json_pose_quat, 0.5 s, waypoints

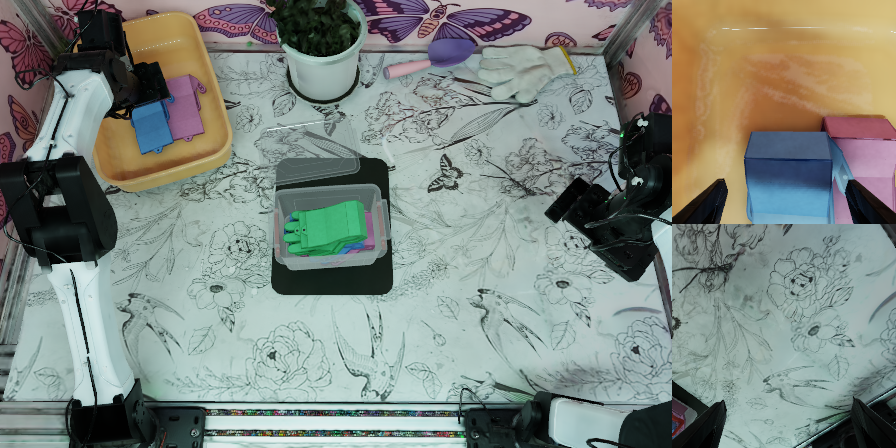R 263 -360 175, 14 -7 -99, -68 -73 -4, 91. L 602 385 49, 48 12 -87, 34 -94 5, 86. Camera 5 5 864, 38 0 -93, 0 -100 1
{"right": {"position": [0.263, -0.360, 0.175], "rotation": [0.007, 0.927, -0.368, 0.078], "gripper": 0.091}, "left": {"position": [0.602, 0.385, 0.049], "rotation": [0.018, -0.951, -0.174, -0.253], "gripper": 0.086}}

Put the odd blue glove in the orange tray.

{"right": {"rotation": [0.007, 0.927, -0.367, 0.078]}, "left": {"position": [0.543, 0.371, 0.105], "rotation": [0.038, -0.955, -0.172, -0.237]}}
